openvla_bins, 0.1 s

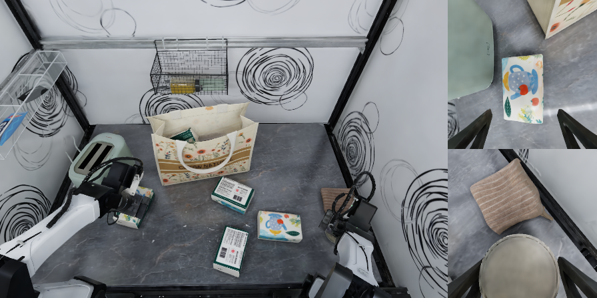R 396 264 852, 32 18 93, 82 44 -36, 92. L -310 177 848, -9 24 97, 95 32 1, 93. Camera 879, 1 -64 -77

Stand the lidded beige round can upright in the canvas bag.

128 128 128 128 128 128 251 128 128 128 128 128 128 255
